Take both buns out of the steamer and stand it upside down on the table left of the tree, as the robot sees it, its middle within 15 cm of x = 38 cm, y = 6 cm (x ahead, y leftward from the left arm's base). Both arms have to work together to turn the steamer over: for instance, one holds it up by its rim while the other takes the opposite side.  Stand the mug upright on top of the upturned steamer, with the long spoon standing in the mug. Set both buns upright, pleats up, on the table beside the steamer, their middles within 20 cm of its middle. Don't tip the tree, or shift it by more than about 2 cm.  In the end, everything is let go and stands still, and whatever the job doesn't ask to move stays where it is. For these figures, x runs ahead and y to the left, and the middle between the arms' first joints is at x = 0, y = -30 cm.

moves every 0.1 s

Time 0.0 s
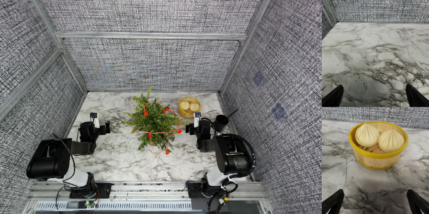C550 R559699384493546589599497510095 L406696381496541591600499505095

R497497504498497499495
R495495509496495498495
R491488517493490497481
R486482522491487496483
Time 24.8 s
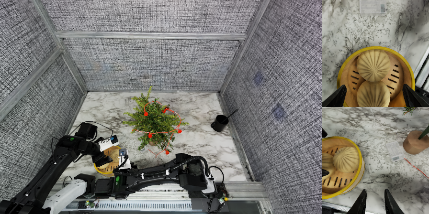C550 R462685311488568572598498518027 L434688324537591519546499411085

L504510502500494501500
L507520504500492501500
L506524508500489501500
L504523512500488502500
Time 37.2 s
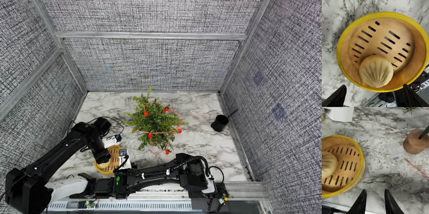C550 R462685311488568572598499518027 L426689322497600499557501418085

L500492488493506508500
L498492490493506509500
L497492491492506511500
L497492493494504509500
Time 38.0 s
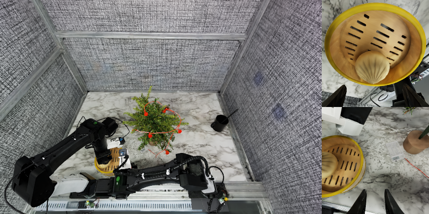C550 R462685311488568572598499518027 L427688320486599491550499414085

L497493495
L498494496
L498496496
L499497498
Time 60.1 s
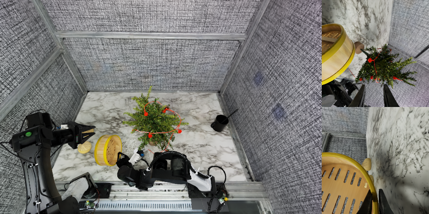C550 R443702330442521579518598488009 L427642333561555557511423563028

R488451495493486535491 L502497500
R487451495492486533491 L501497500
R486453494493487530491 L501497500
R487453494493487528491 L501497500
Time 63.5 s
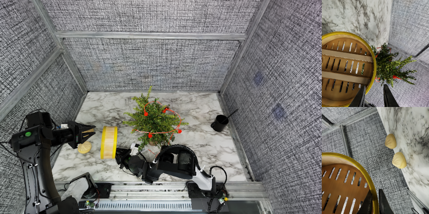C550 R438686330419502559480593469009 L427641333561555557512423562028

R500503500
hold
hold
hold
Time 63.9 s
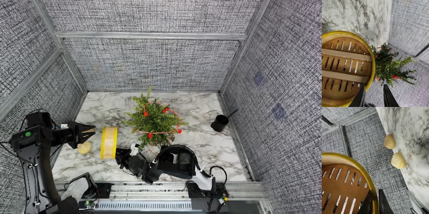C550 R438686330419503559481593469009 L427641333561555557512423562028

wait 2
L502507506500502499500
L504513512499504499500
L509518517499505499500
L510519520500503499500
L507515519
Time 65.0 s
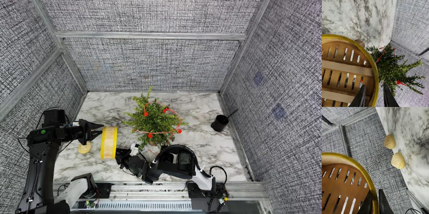C550 R438686330419503559481593469009 L433649340566555551513424564028

L501506510502498502500
L501506510502498502500
L501506509
L502506508
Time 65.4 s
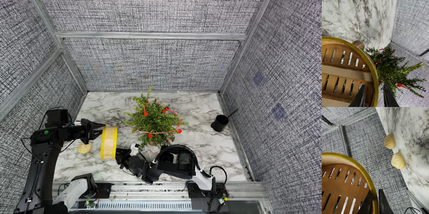C550 R438686330419503559481593469009 L434650341566555552513424564028

L503506509
L502506508
L500504507
L498502506502498501500
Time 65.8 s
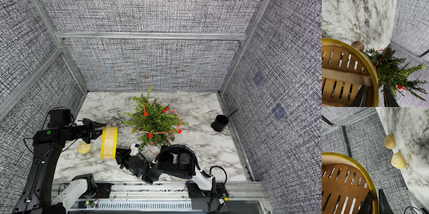C550 R438686330419503559481593469009 L435651342566555552513424564028

L498502504
L499503503
L499503503
L499502503
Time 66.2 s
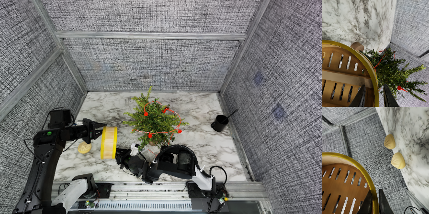C550 R438686330419503559481593469009 L435652343565555553512424564028

L499501502501500501472
L500500501501500501472
L500501500500500501489
L500501500500500501494
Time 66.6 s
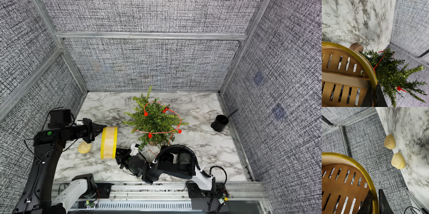C550 R438686330419503559481593469009 L435651343565554553512423563007

L500501500500500501494
L499501500500500501494
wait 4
R500500500500500500519 L500501500
R501499500501500500519 L501500500500500499494
R501499500501500500516
R502502499 L502496499
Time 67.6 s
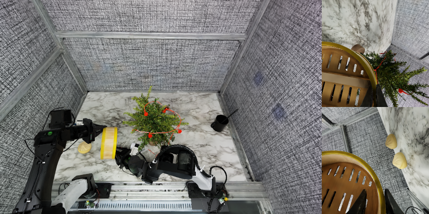C550 R438685330419502559480593470027 L434653344563556554513424564007

R509503494 L503496499
R517503488 L503496499
R529503481499501498500 L503499501502503501494
R537500474499501497500 L503502503503505504494
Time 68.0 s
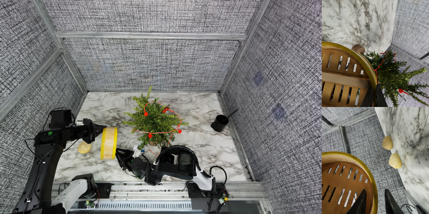C550 R443688327419504559483594470027 L435653343563556553514424564007

R531492477 L503502504504505504494
R529490476500502496500 L502506506504506507494
R530496474500503490500 L501508508505506510494
R534502467500503484500 L501511509506507512494
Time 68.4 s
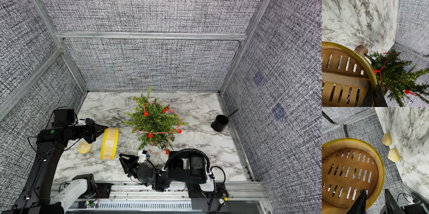C550 R451684317419506558485594470027 L436655344563559550523424561007

R528507476500502485500 L500508509506506510494
R528513478501502482500 L499509510507506511494
R531518477502502478500 L499511511507507513494
R535517471503502476500 L500513512508509515494
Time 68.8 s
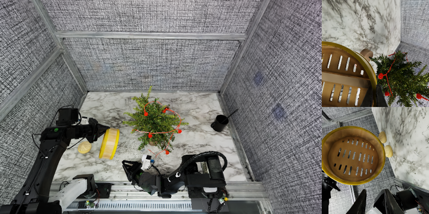C550 R457682308419514557495596471027 L436659346560564549535424555007

R538511468504500476500 L499516514509510517494
R543512473505500474500 L498517515510511519494
R539517486505502476500 L498513513509509516494
R543517492505501475500 L497514515510510518494
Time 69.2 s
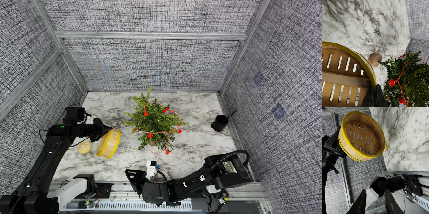C550 R464677297419523555510596474027 L437664348555570546552428546007

R547518495505501473500 L497516516511511520494
R554512498504499471500 L498519518511513523494
R558509501504498471500 L497521519512514524494
R559510509504499470500 L496519520513514524494
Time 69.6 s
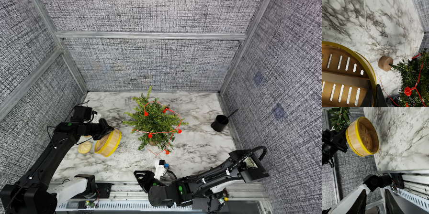C550 R477674295423535553527594477027 L438670351547577544571438533007

R558510510503498469500 L495518520513514524494
R547515509502498474500 L495512517511510519494
R547514511500498474500 L495511517511510518494
R550514513499498473500 L495511517510510518494
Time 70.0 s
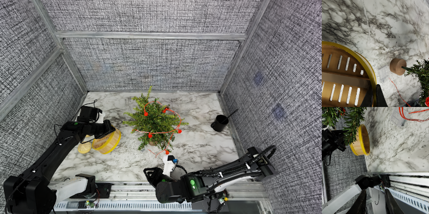C550 R488672298429548551544588479027 L437675354538581545584450519007

R548508514499499475500 L496511516509509517494
R550504516498499476500 L496512516509509517494
R552507517497498474500 L495511515510509516494
R556506519497499472500 L495512516510509517494
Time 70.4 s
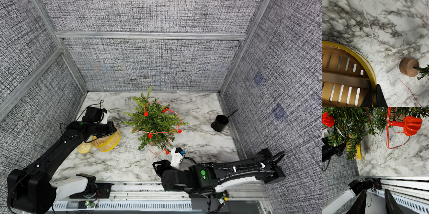C550 R499667304437559551556580476027 L437680356532583545592461507007

R545509511497498477500 L496507515508507513494
R545510510497497477500 L497507515508507513494
R548511513496498476500 L496507515509507514494
R552505517495499476500 L497510515509508516494
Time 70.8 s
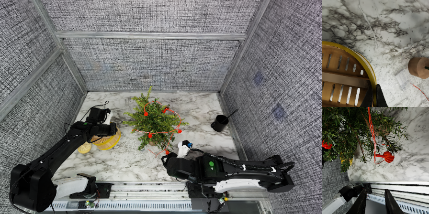C550 R509665310448570550567569473027 L437684357526585546596472497007

R543504511496498480500 L496508514508506514494
R543507508496496480500 L496509514508507514494
R545509510495496479500 L495511514509507515494
R549506515495498479500 L496513514509508516494
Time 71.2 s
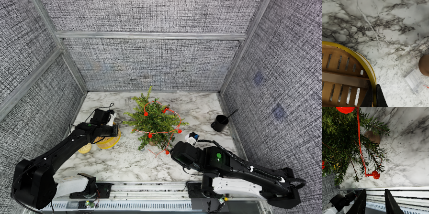C550 R520663317460577550575559469027 L437688358520585548598483488007

R550504516495497480500 L496515513508508515494
R547505513494495480500 L495513513509507514494
R541507509494494482500 L495510513509506512494
R537506509494492483500 L496509512507504509494
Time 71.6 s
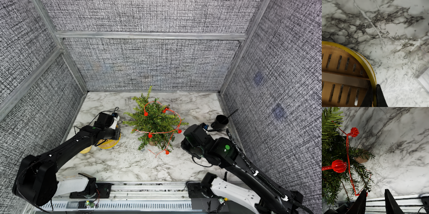C550 R533661327473582551580548464027 L437694359515586549598494480007

R535508511493492484500 L497509513506502506494
R535507513493493485500 L497509512506500505494
R534506515493493487500 L497508510505500504494
R531506515494492488500 L497506510505499503494
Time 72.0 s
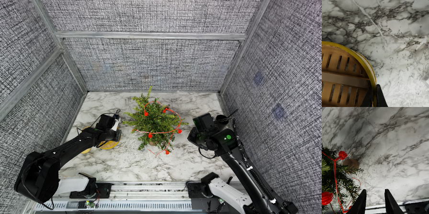C550 R545661336485586548585536463027 L437698359514586549598497478007

R531505517494492489500 L497503511505499503494
R521505510494492492500 L497502511505499503494
R521505512495492493500 L497502509504499503494
R523505514496493494500 L497503507503499502494
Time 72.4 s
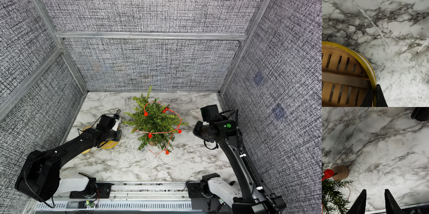C550 R554662343491589544589526464027 L437699360514585551598497478007

R528505520496495494500 L497504506503499502494
R521505515496496495500 L497504505502499502494
R519505515496495496500 L497503505
R522505516496495496500 L498503504
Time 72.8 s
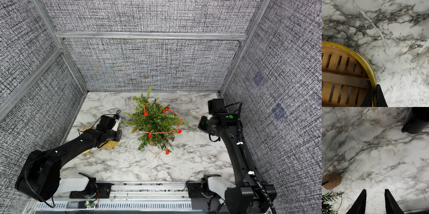C550 R562663351496591542591520465027 L437699361514584553598498478007

R528506521496496496500 L498502504
R522506515496496497500 L498502503
R521507515497495497500 L498502502
R522507516497495497500 L498501501
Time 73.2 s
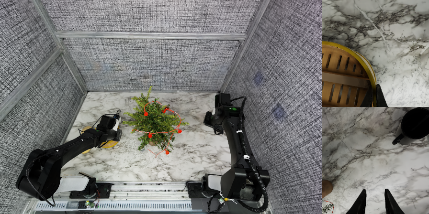C550 R571665359500591541593515466027 L436700362513584553598499478007

R527508521496496497500
R521508515496497498500
R520509515496496498500
R521510516496496498500
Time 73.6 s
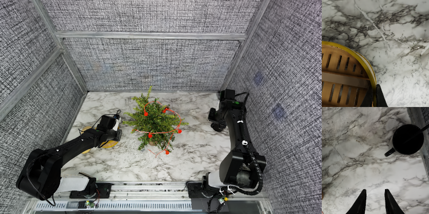C550 R580667367503592539594510468027 L436700362512584553598499479007

R526511521496496497500
R520511515496497498500
R518515513496496498500
R517515512496496498500
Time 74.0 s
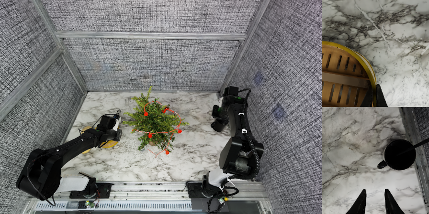C550 R588670374505592538596506471027 L436700362512584553598499479007

R518517514496497498500
R516517512495497498500
R509512506496498499500
R506511503496498499500
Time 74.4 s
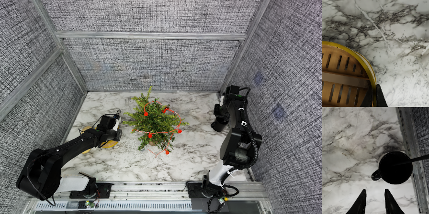C550 R593675380506593537597504475027 L436700362512584553598500479007

R504512500496499499500
R504513499495499500500
R503514498495500500500
R503513497495500500500
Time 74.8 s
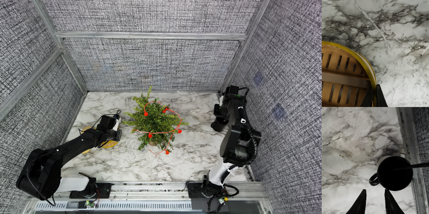C550 R594677382507593536597502477027 L436700362512584553598500479007

R503512497495500500500
R503512497495500500500
R502513496495500500500
R502509494495501501500
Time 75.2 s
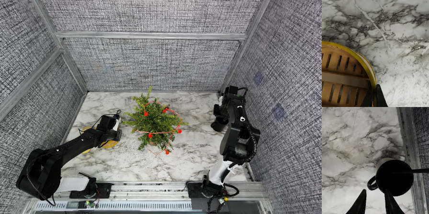C550 R595679384508593535598500478027 L436700362512584553598500479007

R501507493496501501500
R500506492495502501500
R499506491495502501500
R499506491495502502500
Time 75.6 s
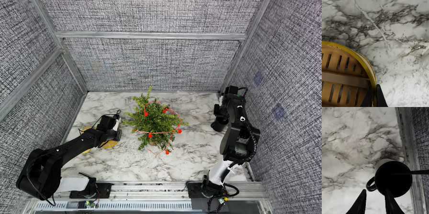C550 R595679384508593536598500478027 L436700362512584553598500479007

R498506491495502502500
R498506491495501502500
R498505492496501502500
R499502495
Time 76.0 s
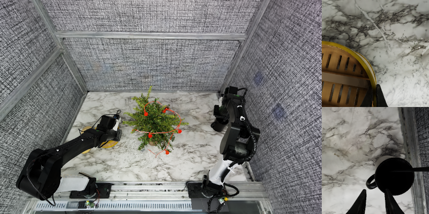C550 R595681382507594532598500478027 L436700362512584553598500479007

R500501497
hold
hold
hold
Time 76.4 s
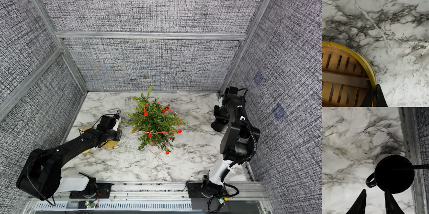C550 R595681382507595531597500477027 L436700362512584553598500479007

hold
R501509507 L500500500500500500520
R503518512501501500500 L500500500500500500520
R504527515 L500499500500500500516
R504531515
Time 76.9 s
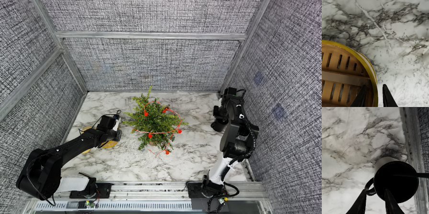C550 R596686385507595531597501476027 L436700361511584553598500479025

R502528511 L500492496
R501522509 L499485492
R501516508 L498474486
R500514506 L497466482500499499500
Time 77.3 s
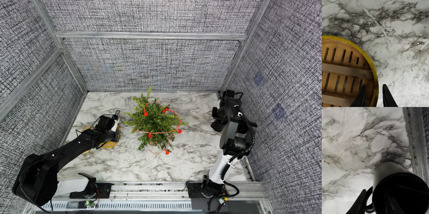C550 R597692387507595531597501476027 L435697358511584553598500479025

R499512504 L485466483498496499500
R498510501 L473471485496493498500
R498507500 L467481486494491499500
R498506499 L464486486493491499500
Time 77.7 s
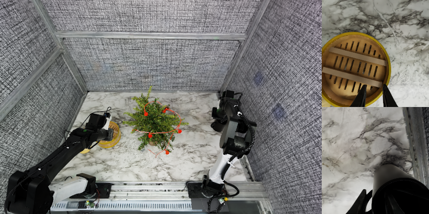C550 R597693388507594532597501476027 L426688355506585553599500489025

R498507498 L466486487493494499500
R498507498 L465484489494495498500
R498505498 L465482489496496498500
R499502500 L466483488496496498500
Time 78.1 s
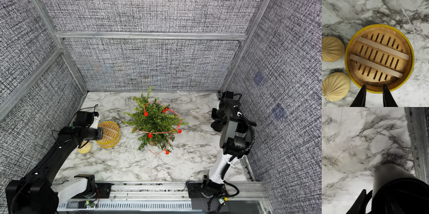C550 R597694387507595532597501476027 L412684352500588548600500501025

L468483488496497499500
L467483488497497499500
L467483488497497498500
L467485488497497498500
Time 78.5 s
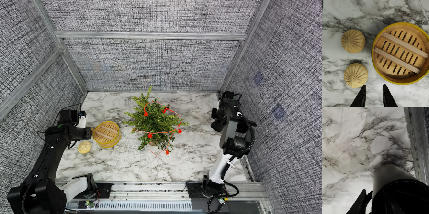C550 R597694388507594532597501476027 L398679348494589544599501511025

R500501499500500500472 L470485489497498498500
R500501499500500500472 L475488491497499498500
R500500499500500500490 L480490493498500498500
R500500499500499500494 L484491494499501497500
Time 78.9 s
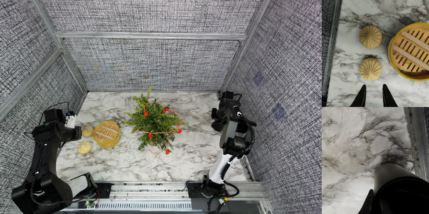C550 R597694388507594532597501476007 L388676344491591541598501518025

R500500499500499500494 L491493497500502497500
R499500499500500500494 L493493499500502497500
L495493500500502498500
L494493500
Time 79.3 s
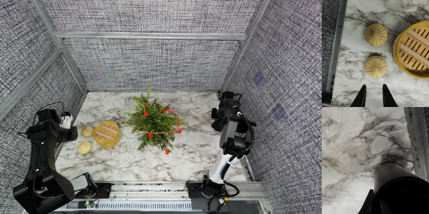C550 R597694388507594532597501476007 L384675343491592539598501520025

L494493500501501498500
L495494501
L495494501501500497500
L495493502
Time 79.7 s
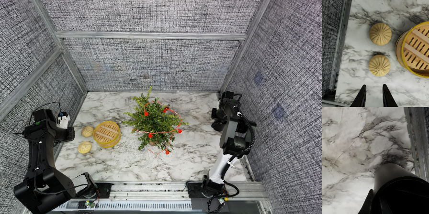C550 R597694388507594532597501476007 L381674341490592538598502521025

L497494502
L500495503502502498500
L502496504502502498500
L503496504502502498500
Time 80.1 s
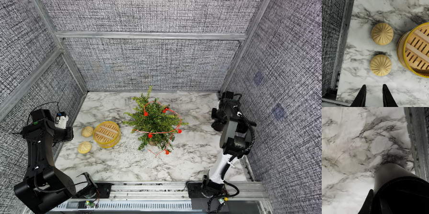C550 R597694388507594532597501476007 L380674341490592538598502522025

L503496504502502498500
L503496504502502498500
L502496504502502498500
L501497503
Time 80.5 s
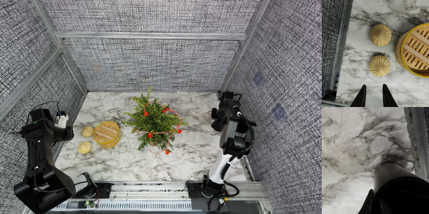C550 R597694388507594532597501476007 L381673342492592539598500521025

hold
hold
hold
hold
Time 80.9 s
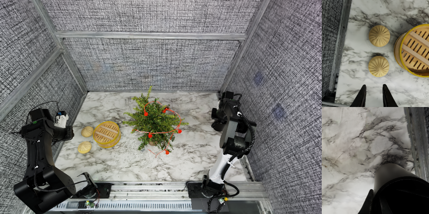C550 R597694388507594532597501476007 L381672342493592540598499520025

hold
R496494500
R492489501
R487482501
R482475501
R485475501
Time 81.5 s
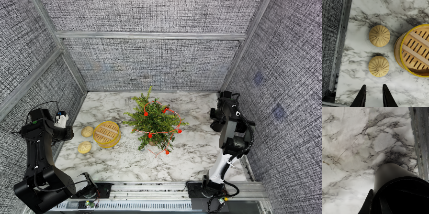C550 R594694387507595529597501476007 L381672342493592540598499520025

R492476503503500500494
R499476506505501499494
R501476507506501499494
R501476507506501498494
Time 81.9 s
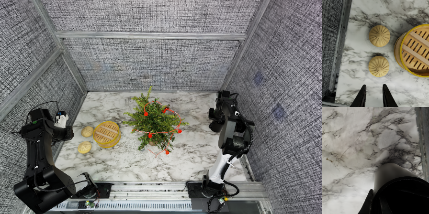C550 R592694386506596528597501475007 L381672342493592540598499520025

R501476507506500498494
R492465503507497498494
R484455500508494498494
R473449485507491498494
